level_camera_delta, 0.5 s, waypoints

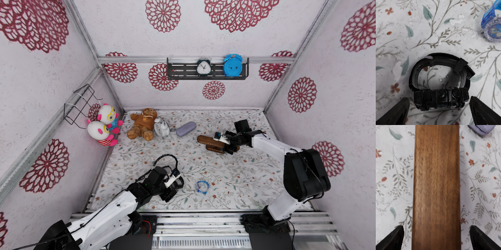R 213 721 451, -42 83 36, 27 -26 93, 80. L -86 770 225, 46 82 35, 61 -1 -79, 75. Camera 799, 0 77 64, 100 0 0

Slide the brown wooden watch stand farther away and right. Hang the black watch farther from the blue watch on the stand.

R501500500500500500460 L500500500500500500466
